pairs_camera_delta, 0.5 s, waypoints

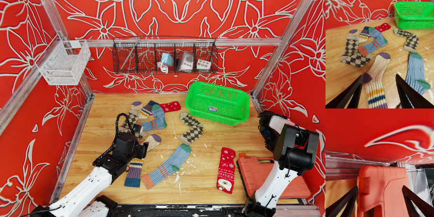R 593 244 840, 60 78 19, -3 26 -97, 92. L -108 163 835, 28 -19 94, 94 25 -22, 70. Camera 875, -1 -65 -76

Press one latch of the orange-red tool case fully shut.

R: position x=-14 y=-14 z=+15 rotation rx=-0.2 ry=-0.4 rz=+0.2 grip=-1 | L: position x=+0 y=+1 z=+0 rotation rx=-0.1 ry=-0.1 rz=+0.1 grip=+1
